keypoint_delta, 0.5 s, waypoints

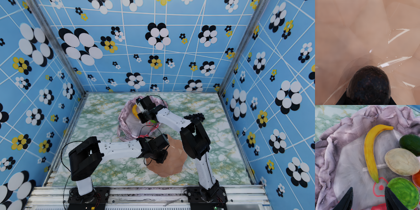R -93 778 546, -38 80 47, 79 1 62, 48. L 25 844 305, 37 92 17, 84 -24 -49, 44. Camera 888, 0 77 64, 100 0 0

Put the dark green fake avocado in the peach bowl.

R487501513500492513493491507 L500500500463511521537489479
